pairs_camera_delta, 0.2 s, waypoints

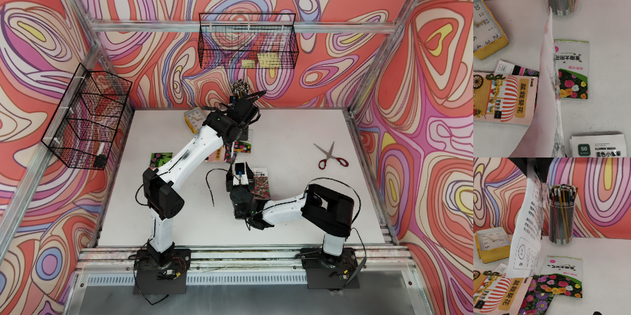R 9 32 937, -6 -81 58, 100 -6 2, 52. L -11 -99 926, 0 -12 99, 100 3 0, 5. Camera 985, 0 -54 -84

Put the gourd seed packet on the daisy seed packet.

R: position x=-4 y=+13 z=+12 rotation rx=+2.4 ry=+0.6 rz=+0.7 grip=+1 | L: position x=+4 y=+11 z=+27 rotation rx=-2.6 ry=-0.3 rz=-2.0 grip=-5
